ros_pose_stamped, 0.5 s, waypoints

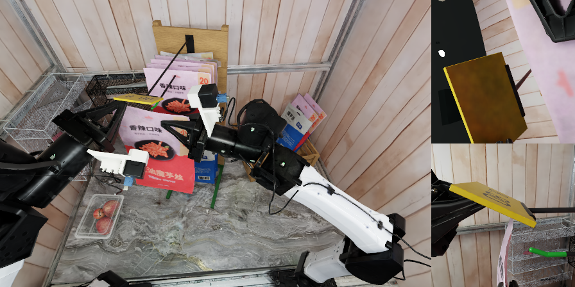R 228 68 562, 30 93 19, 95 -30 -3, 3. L 222 146 617, 77 -60 22, 41 20 -89, 2. Camera -94 -9 858, 66 -4 -75, -8 -100 -1
right_pose: {position: {x: 0.2279, y: 0.0678, z: 0.5621}, orientation: {x: -0.519, y: -0.368, z: -0.618, w: 0.462}}
right_gripper: {position: 0.0033}
left_pose: {position: {x: 0.2220, y: 0.1464, z: 0.6170}, orientation: {x: -0.150, y: 0.606, z: -0.616, w: 0.481}}
left_gripper: {position: 0.0021}

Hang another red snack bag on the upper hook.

right_pose: {position: {x: 0.2310, y: 0.0759, z: 0.5692}, orientation: {x: -0.516, y: -0.365, z: -0.626, w: 0.458}}
right_gripper: {position: 0.0002}
left_pose: {position: {x: 0.2221, y: 0.1463, z: 0.6167}, orientation: {x: -0.149, y: 0.607, z: -0.616, w: 0.480}}
left_gripper: {position: 0.0020}
